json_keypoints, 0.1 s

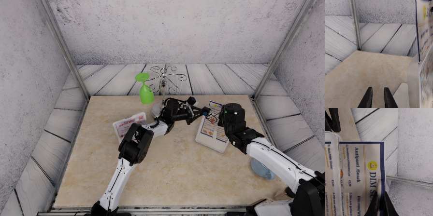R 419 -228 270, 93 -17 -33, 31 -15 94, 8. L 487 -143 159, 22 -97 -6, -97 -22 2, 16. Camera -131 73 903, 66 -1 -75, -1 -100 0
{"right": {"points": [307.6, -208.2, 310.6, 414.4, -226.2, 257.2, 423.2, -230.4, 283.8]}, "left": {"points": [460.7, -26.2, 166.2, 469.7, -147.0, 159.5, 504.4, -139.2, 158.7]}}

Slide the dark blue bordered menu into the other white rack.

{"right": {"points": [299.9, -203.3, 298.7, 409.7, -224.0, 253.9, 415.1, -227.1, 272.9]}, "left": {"points": [460.8, -26.3, 166.4, 470.0, -147.1, 159.6, 504.4, -139.2, 158.8]}}
